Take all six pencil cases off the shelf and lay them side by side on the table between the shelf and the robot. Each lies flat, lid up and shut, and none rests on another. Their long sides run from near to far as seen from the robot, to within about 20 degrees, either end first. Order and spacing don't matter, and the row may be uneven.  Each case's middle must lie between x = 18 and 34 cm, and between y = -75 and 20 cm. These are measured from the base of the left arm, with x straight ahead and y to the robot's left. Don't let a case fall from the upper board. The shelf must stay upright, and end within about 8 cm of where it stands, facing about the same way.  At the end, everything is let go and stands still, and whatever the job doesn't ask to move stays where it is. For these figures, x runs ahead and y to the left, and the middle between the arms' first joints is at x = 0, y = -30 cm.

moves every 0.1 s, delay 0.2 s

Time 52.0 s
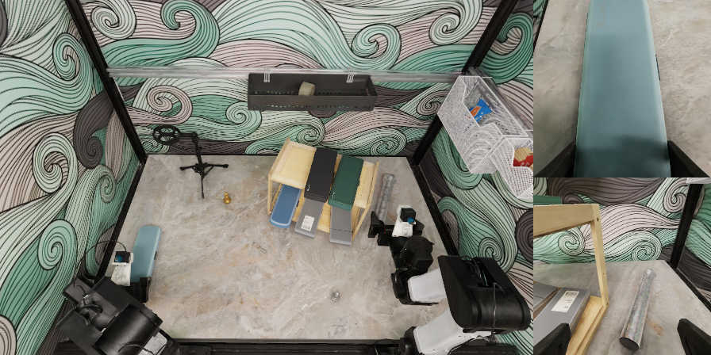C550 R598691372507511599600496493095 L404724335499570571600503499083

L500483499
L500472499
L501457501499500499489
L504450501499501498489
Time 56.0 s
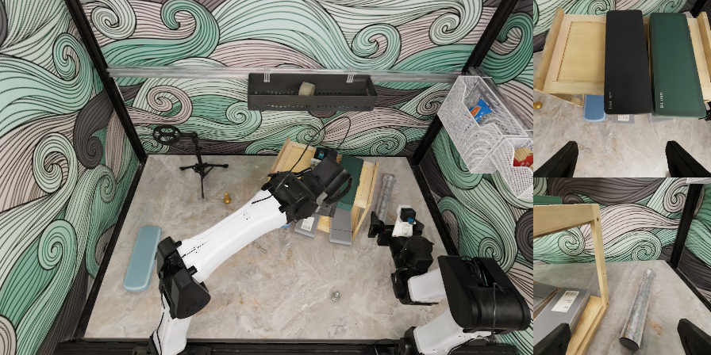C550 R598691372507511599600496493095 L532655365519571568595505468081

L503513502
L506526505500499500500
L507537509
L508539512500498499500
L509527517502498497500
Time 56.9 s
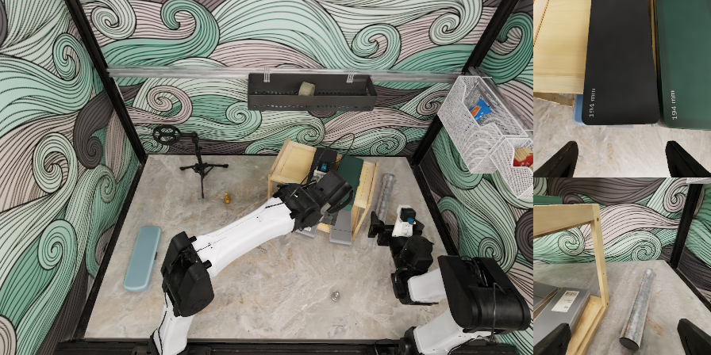C550 R598691372507511599600496493095 L536670368517572567595506469081

L507494523502501497500
L507494521502501497500
L505494521501500497500
L502496515
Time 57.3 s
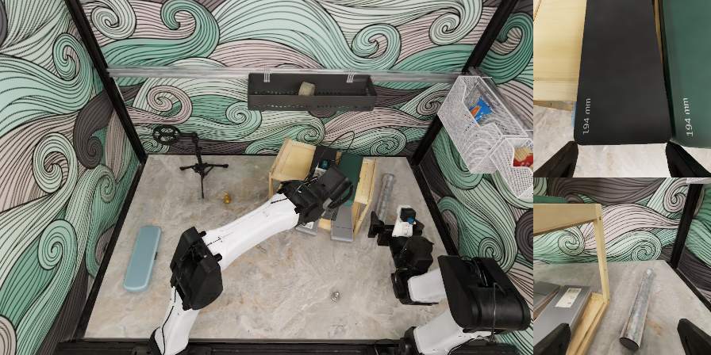C550 R598691372507511599600496493095 L537672373516572568595507470081

L500496511
L498497507
L498497506
L498498506
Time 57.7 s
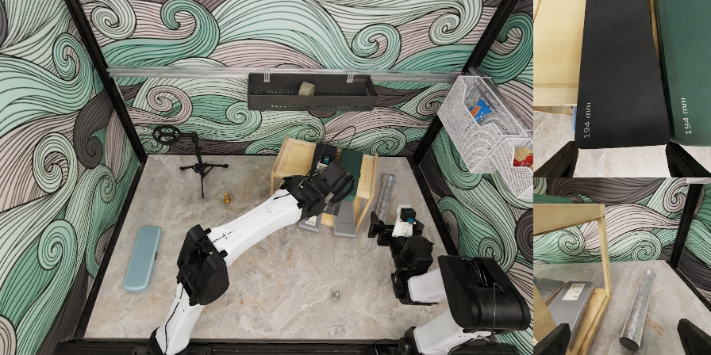C550 R598691372507511599600496493095 L539672376517571568595506470081

L498498506
L498497506
L499497505
L500497503
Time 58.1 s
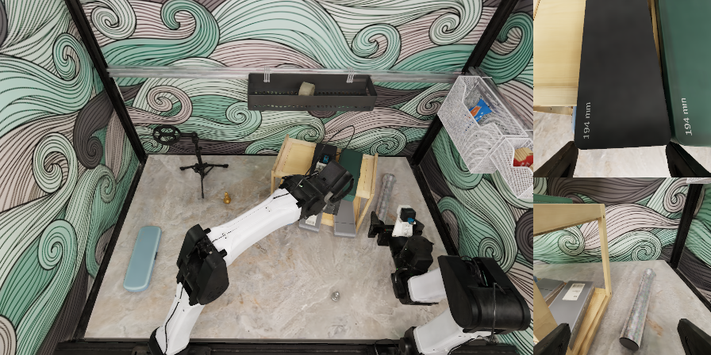C550 R598691372507511599600496493095 L538672376517572567595505470081

L502497502
L503497501
L502497501
L502497501
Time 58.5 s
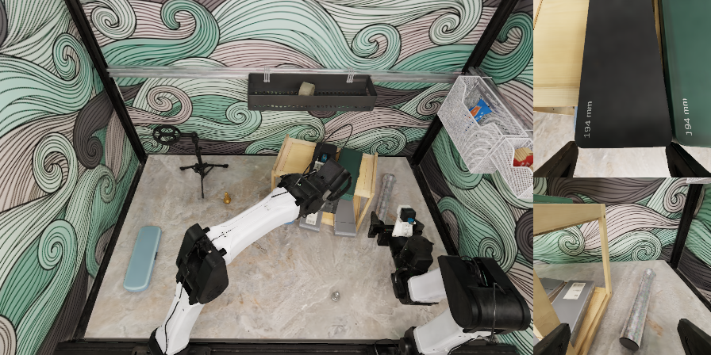C550 R598691372507511599600496493095 L538672377517572567595505470081

L502498500
L501498500
hold
hold
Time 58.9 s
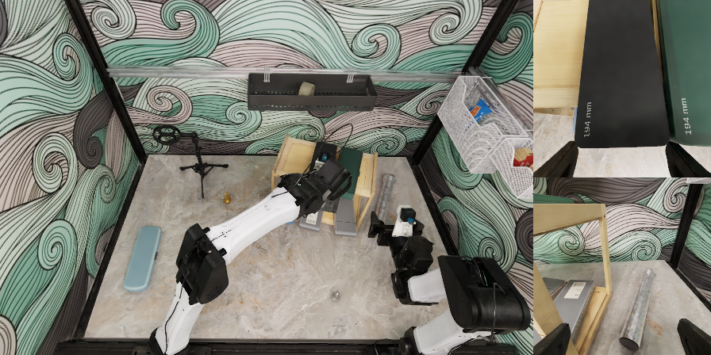C550 R598691372507511599600496493095 L538671378518571568595505470081

hold
L501499499501500500509
L502499499501500500509
L502499499500500500512
L502500498500500500507
L502500498
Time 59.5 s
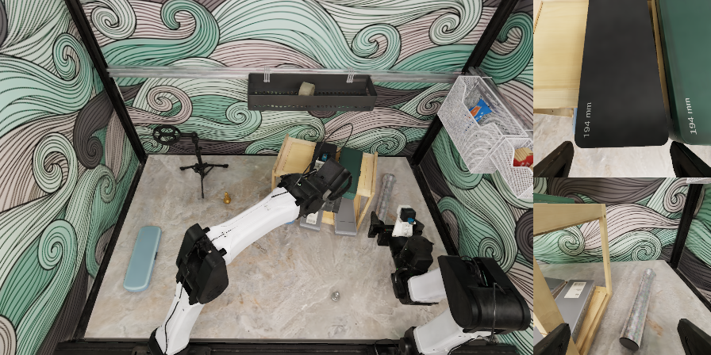C550 R598691372507511599600496493095 L538671378518571568595504470090

L501502498
L501502498
L501502498
L501502498
L500502499
L500502499
L500502500
L500502500
L499502500
L499503500
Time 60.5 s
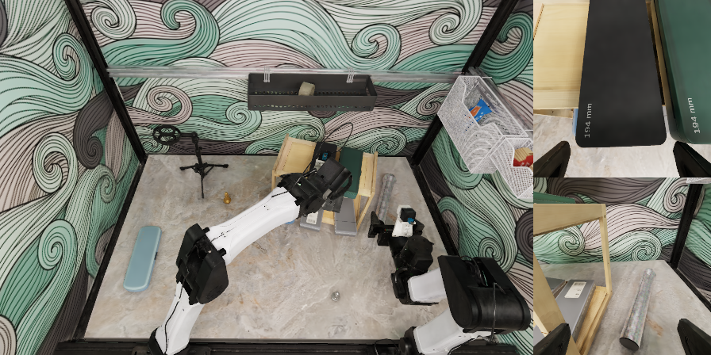C550 R598691372507511599600496493095 L539671378519571568595504470095

L499503499
L498503499
L499502499
L499502500
L499502500
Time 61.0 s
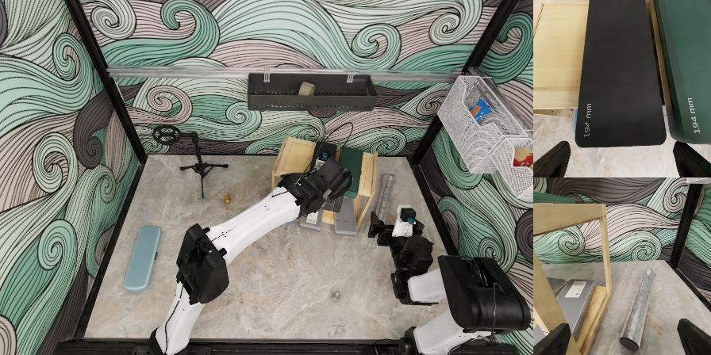C550 R598691372507511599600496493095 L539671378518571568595504470095

L499502500
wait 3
L498500497
L498500495
L496499495501499500491
L495497496502497500491
L496494497502498499494
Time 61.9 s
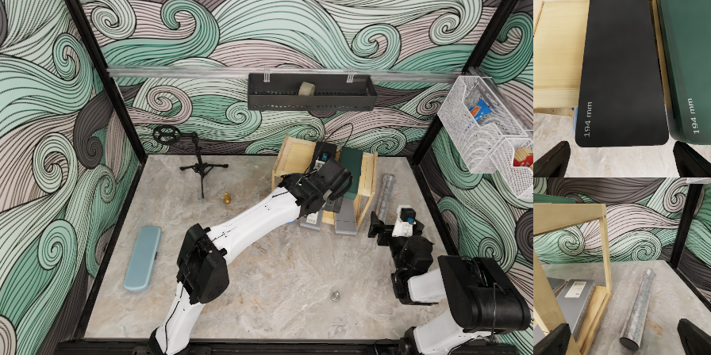C550 R598691372507511599600496493095 L538672378517571568596505471093

L498491498
L501491501
L502492504
L504492508
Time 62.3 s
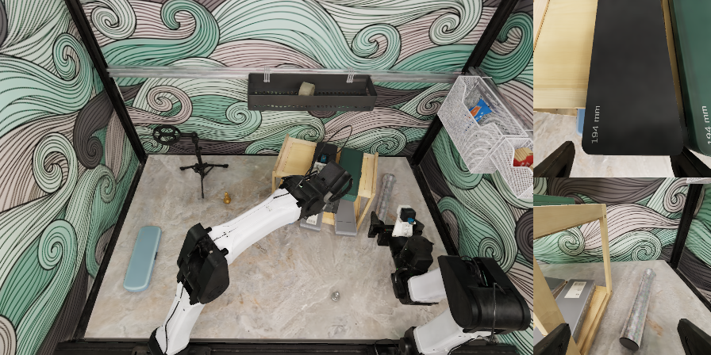C550 R598691372507511599600496493095 L537673378514570570596506474087

L505494511501501498500
L505499512
L502503513
L502502514500502501500
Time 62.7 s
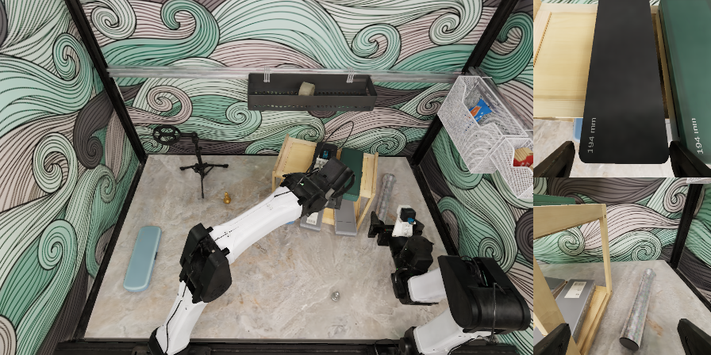C550 R598691372507511599600496493095 L540670380516568571597504474087

L502501512500503501500
L501501507499503501500
L502500503499503501500
L501500500498503501500
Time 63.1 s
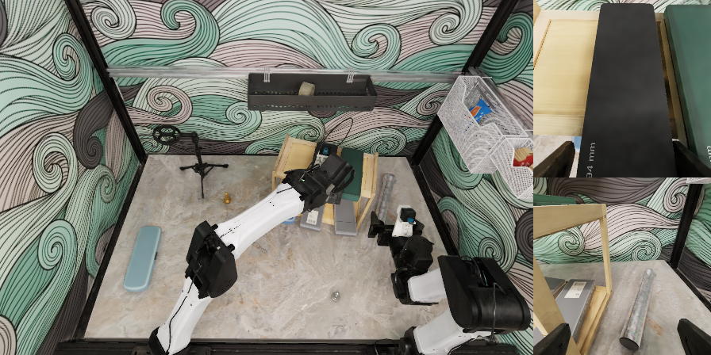C550 R598691372507511599600496493095 L540671385515567572597504475087

L500500498498503501500
L500501498498503501500
L500502498498503501500
L500502498498503501500
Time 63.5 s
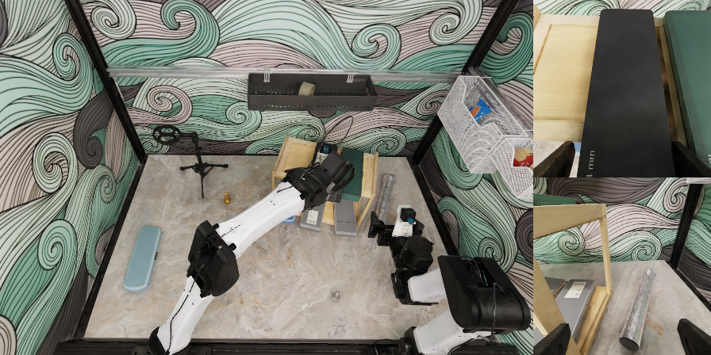C550 R598691372507511599600496493095 L541670386516567573597504475087

hold
hold
hold
hold
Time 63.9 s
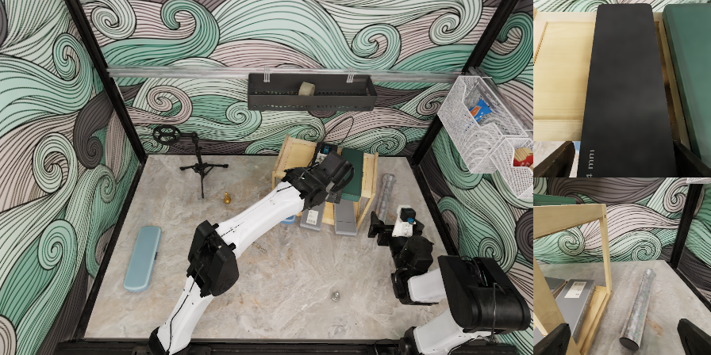C550 R598691372507511599600496493095 L540671386516568571596505473087

hold
hold
L500498500
L500498500
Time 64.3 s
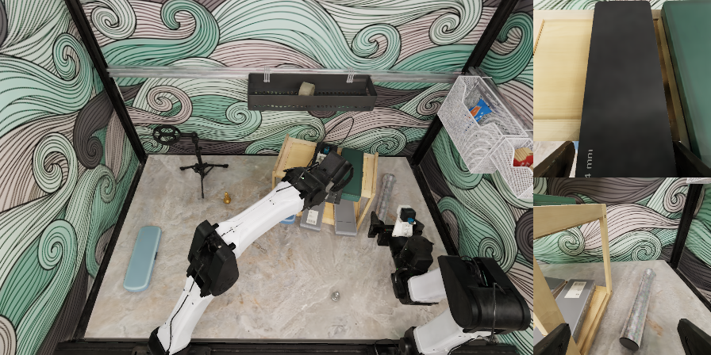C550 R598691372507511599600496493095 L541671385517569571596505472087

L500498500
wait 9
L500498500500500500460
L500498500500500500460
L500499500500500500460
L500501501500500500460
L500502501500500500460
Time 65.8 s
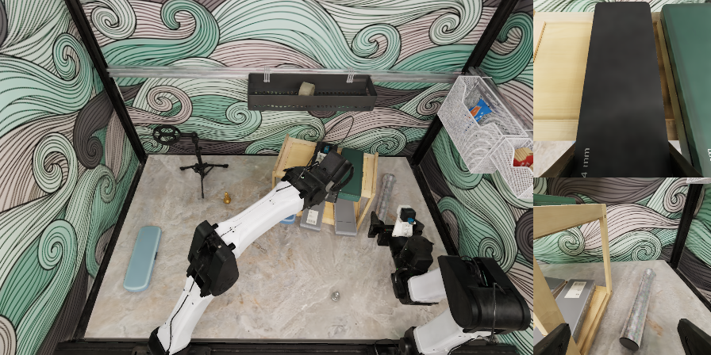C550 R598691372507511599600496493095 L541670385517568571596505472069

L499493499
L498484497500498499490
L495476490501497499490
L492475484501495499490
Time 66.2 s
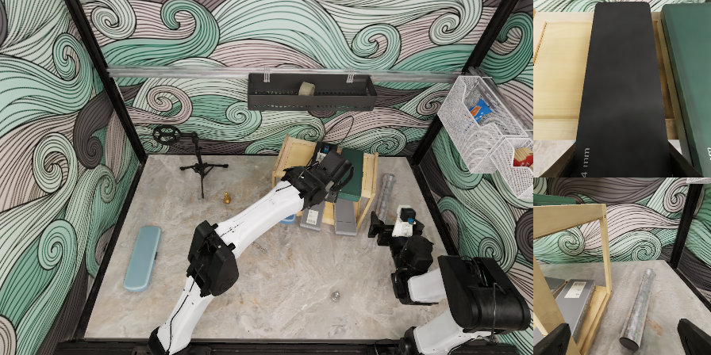C550 R598691372507511599600496493095 L540669385517568571596505472069

L491486480499498502490
L493486477499502502490
L495482482
L495482488
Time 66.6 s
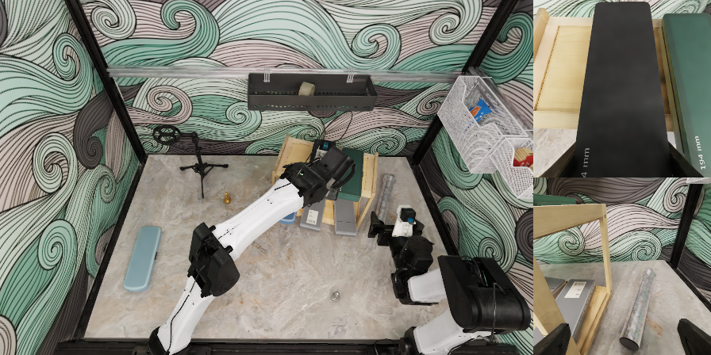C550 R598691372507511599600496493095 L539666383515569570597505475069

L496486492
L497492494
L497493494
L497493494
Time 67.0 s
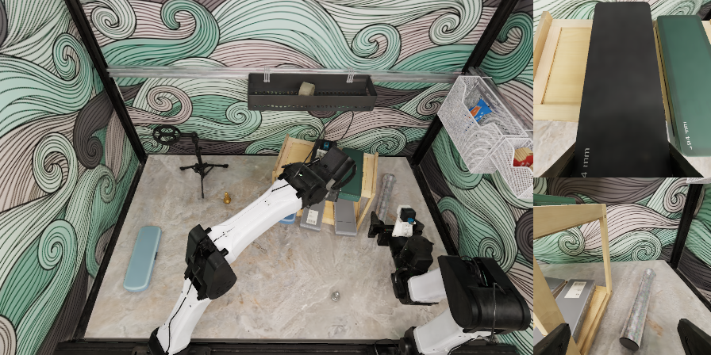C550 R598691372507511599600496493095 L539663380516569571596504474069

L498493495
L499493496
L500495498
hold
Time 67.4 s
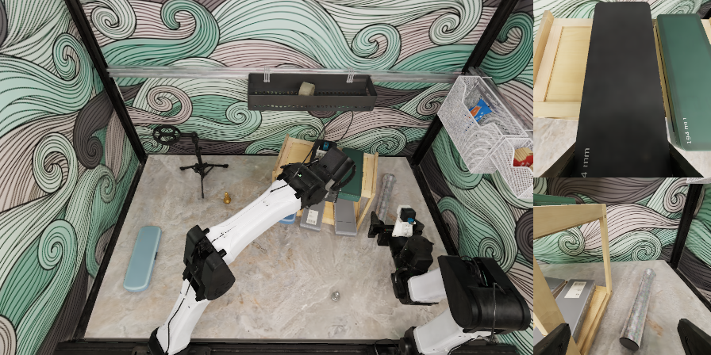C550 R598691372507511599600496493095 L538662379517569571596504473069

L500502500
L500502501
L500502501
L500502501
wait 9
L490497490501495499490
L480492479502490498490
L463487462503489497490
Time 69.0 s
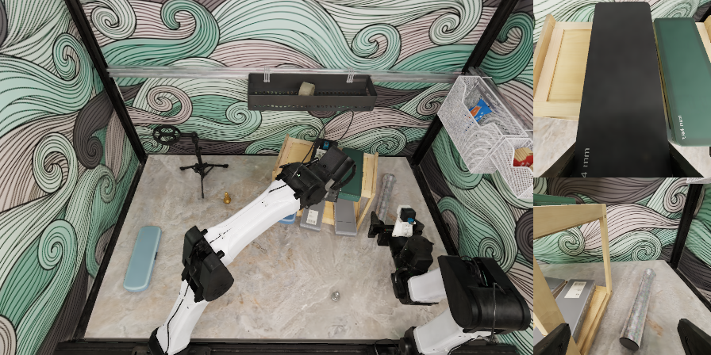C550 R598691372507511599600496493095 L538661379517568571596504473069

L452475451505489494490
L441474448506490493490
L437477453506490492490
L435495461504492494490
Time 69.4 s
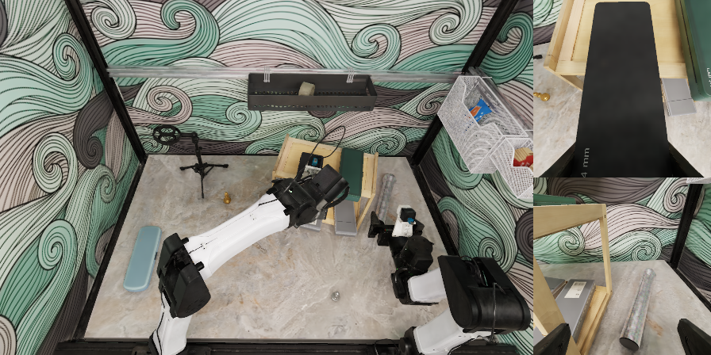C550 R598691372507511599600496493095 L526663365509570571597509479069

L434510466502494497490
L437526475500500500490
L441534481498505501490
R490493490496500500500 L444539491498506499490
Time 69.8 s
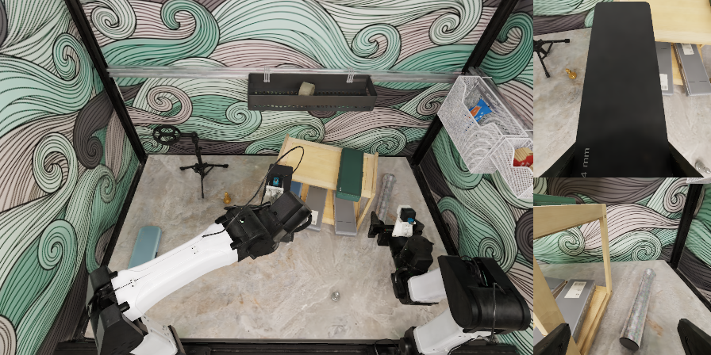C550 R598691372507511599600496493095 L503663350506568573599507484069

R481487480492501501500 L450542495498507497490
R463474466486502501500 L454543499499507495490
R455475458477505502500 L456542501501507495490
R451482464466510502500 L457541502503507494490
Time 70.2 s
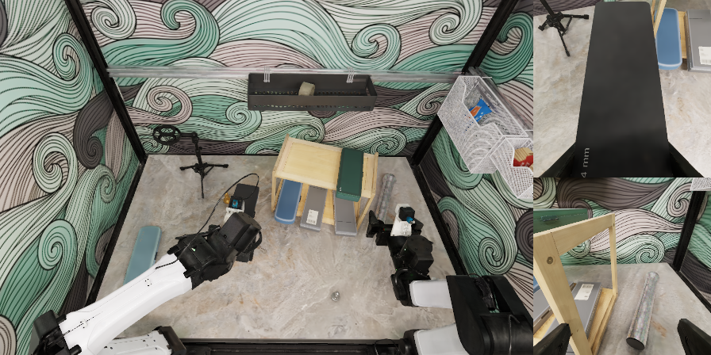C550 R593684369505509599600496496095 L479677345504571570598510485069

R453488473458515500500 L459539502504508494490
R454487482452519498500 L460538501505508494490
R457481486451522497500 L462537501507509494490
R470479489454524497500 L462538500508508495490
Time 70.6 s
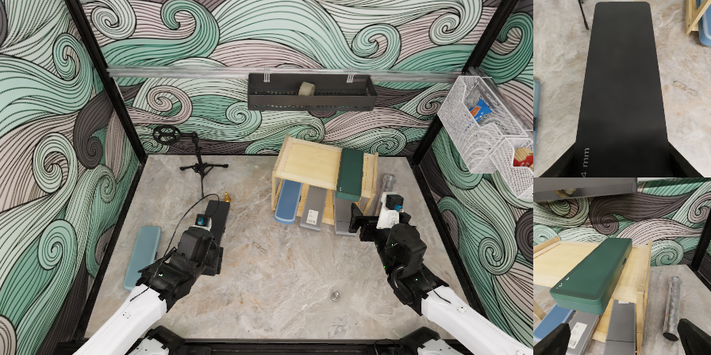C550 R575666362500518598600503500095 L460693344502572569599509488069

R479482490457523497500 L461538501509507496490
R492488486464520497500 L468534503510506497490
R501498483470516496500 L474530506510505498490
R513513478478511494500 L486521509510506498490
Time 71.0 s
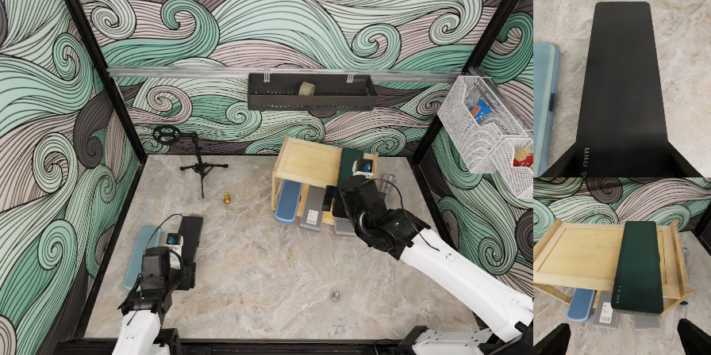C550 R555653367509555583599505486095 L437712339497573569600506497069

R515517479484507494500 L492513513511505499490
R512514483490504495500 L494506513510501499490
R506507490494502497500 L494506509507498499490
R503504494497501498500 L496503506505498499490
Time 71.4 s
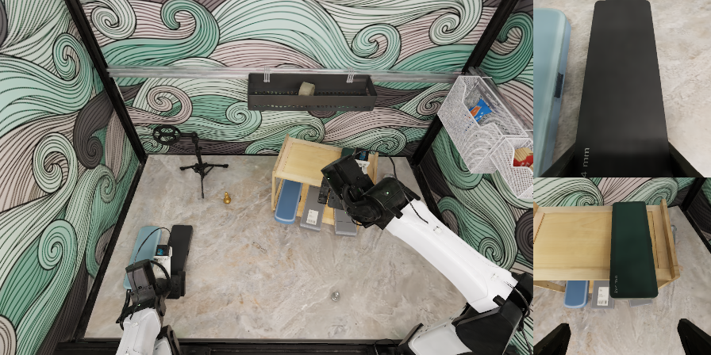C550 R555652365518570570597500475095 L430723339497571570600505499069

R502502496498501498500 L498501503503498498490
R501501498
hold
hold
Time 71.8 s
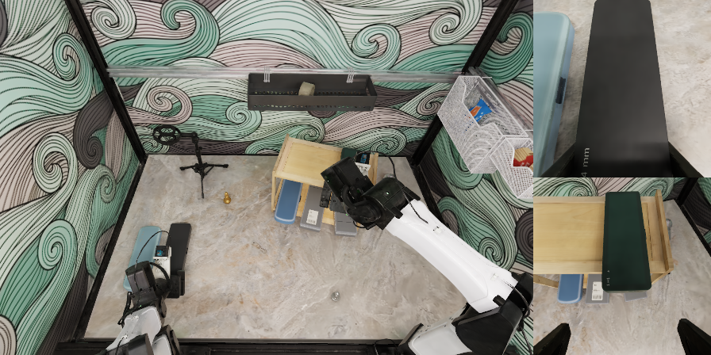C550 R556654363520572567597498474095 L429725341496568573600506500069

hold
hold
L502500500
L503500500
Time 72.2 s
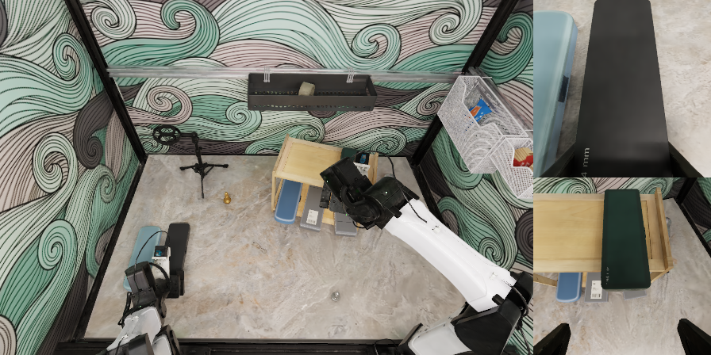C550 R556654363520572566597497474095 L428725340495568573600505502069

L503500501
L503500501
R501510507499498499500 L502499501500501499518
R502521512498495499500 L502498500500501499518
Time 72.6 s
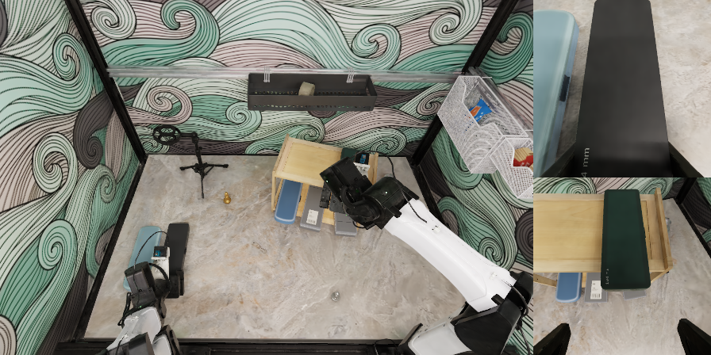C550 R556654363520572566597497474095 L428725341495568573600504502069

R504530520498496500500 L502496500500501500516
R506536525497496500500 L501494499
R504529528499497502500 L500484499
R501525528500496503500 L500476499
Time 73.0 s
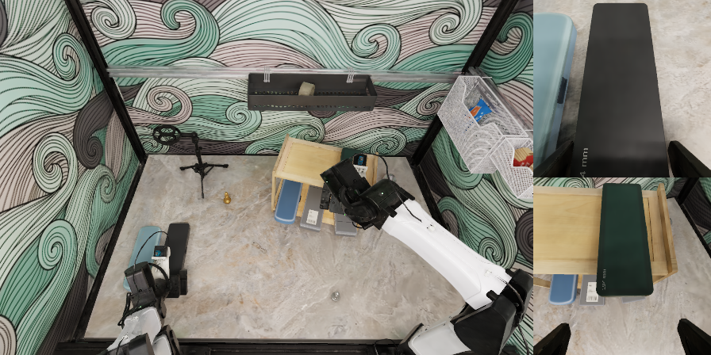C550 R558659366521573565597494475095 L429724341496567574600504502085

R499521525501496503500 L500461501
R499518522501497503500 L500453499497500499500
R501514519501499503500 L502455495495500498500
R504511517502501502500 L503461491493500497500
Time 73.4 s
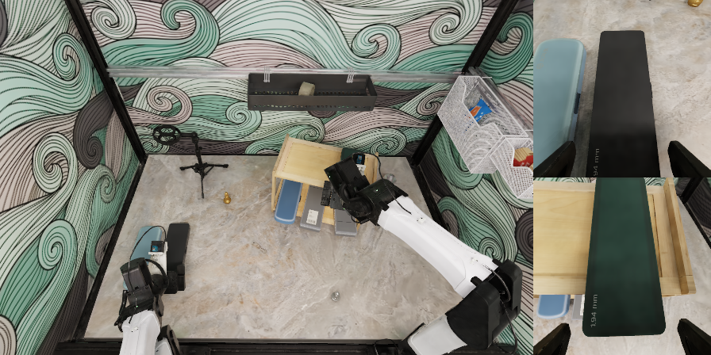C550 R560666373521573565597494475095 L428714342495564577600506502085

R504509511 L505473489492500497500
R502508506 L504480490492500497500
R501507503 L503489491494500498500
R501508501 L502494493496500499500
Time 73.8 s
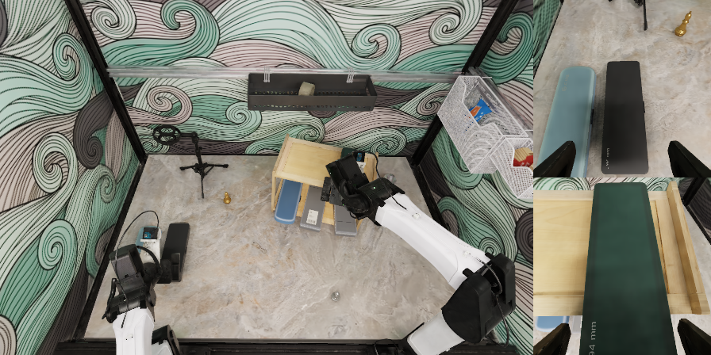C550 R561667378521571567596496474095 L428700343496564577600505501085

R502508501 L501497495497500500500
R502508501 L500496497
R501506500 L500494499
R500503501 L499493500
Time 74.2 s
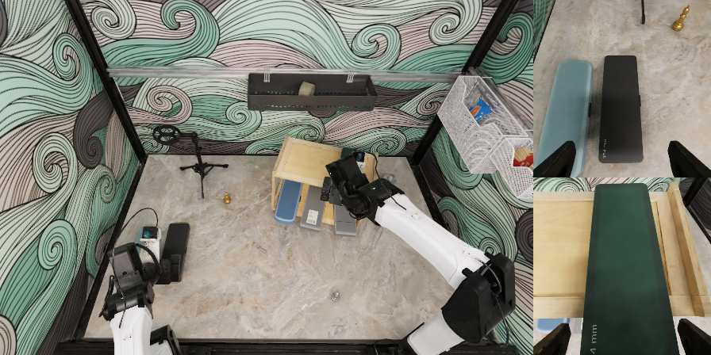C550 R561668378521571567596496474095 L429699341497567574600503501085

R498502500 L499493500
L498495500
L498498500
hold
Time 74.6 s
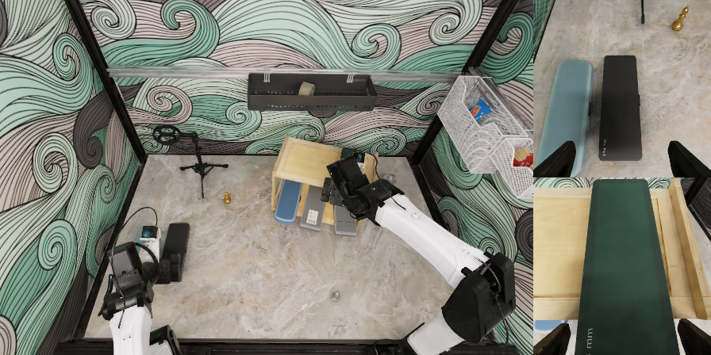C550 R561669378521571567597496474095 L429698341497568574600503501085

hold
hold
hold
hold
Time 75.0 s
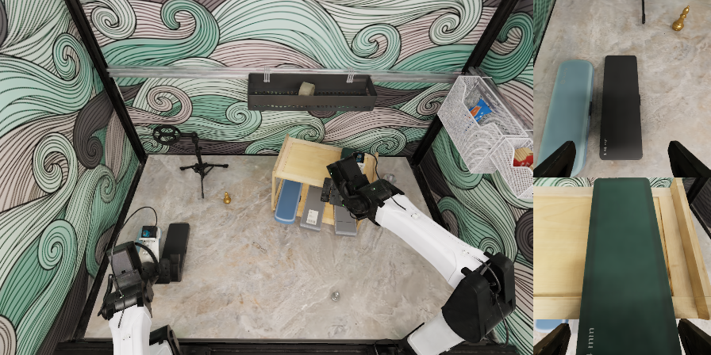C550 R561669378520572567597497474095 L429698341497568573600503501085

hold
hold
R501500500499501500460
R501500500499501500460
R500500500499500500460
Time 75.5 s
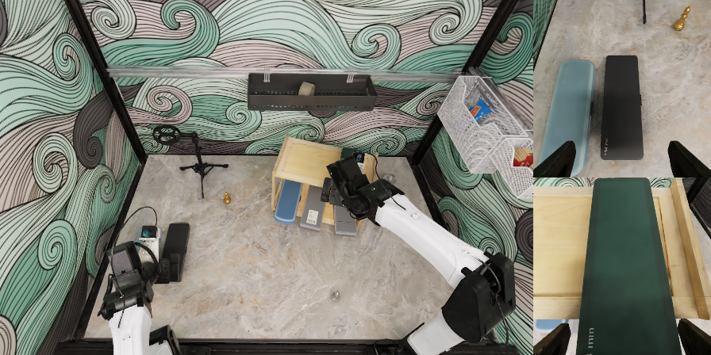C550 R561669378520572567597497474086 L429698341496568573600504502085

R500500500500500500460
R500500500500500500460
R500500500499500500460
R500488500
